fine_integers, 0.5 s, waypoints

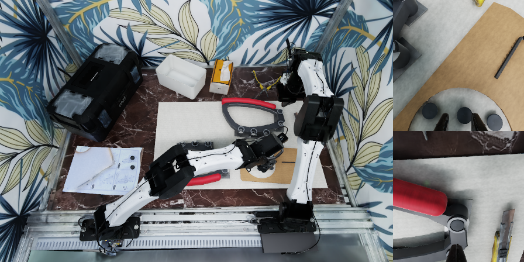R 456 -380 84, -2 0 -100, -6 -100 0, 0. L 239 -279 42, 32 -54 -78, -85 -52 0, 24. Camera -114 6 887, 49 -1 -87, -4 -100 -1
45638,-37999,8438,-31367,956,270,0,23858,-27910,4227,23450,-13146,8247,2410

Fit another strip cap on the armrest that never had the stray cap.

45652,-38003,8452,-31367,955,269,0,23348,-28325,2385,23493,-13168,8165,2383
